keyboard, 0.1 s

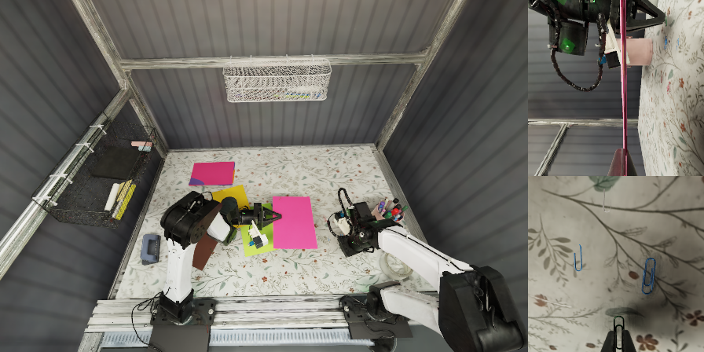R 279 791 277, -9 98 17, 95 3 33, 6. L 30 715 367, 100 1 1, -1 100 -2, 1. Camera 821, -2 79 62, 100 3 0

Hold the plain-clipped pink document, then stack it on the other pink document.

R> f3 x4 L> x1
